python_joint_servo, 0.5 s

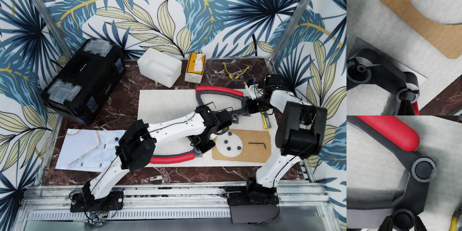R joints -15 103 64 -29 -12 -27, 390 -371 51, 38 11 -92, 25 -97 -1, 26. L joints -66 135 118 -73 0 -7, 196 -111 59, -1 0 -100, -85 -53 1, 0. Camera -114 6 887, 49 -1 -87, -4 -100 -1
right.servo_j([-0.255, 1.794, 1.113, -0.513, -0.214, -0.464])
right.gripper.move(0.026)
left.servo_j([-1.152, 2.351, 2.063, -1.276, -0.007, -0.123])
left.gripper.move(0.000)

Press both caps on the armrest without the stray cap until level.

right.servo_j([-0.229, 1.851, 1.293, -0.750, -0.146, -0.459])
right.gripper.move(0.023)
left.servo_j([-1.153, 2.410, 2.048, -1.267, -0.010, -0.125])
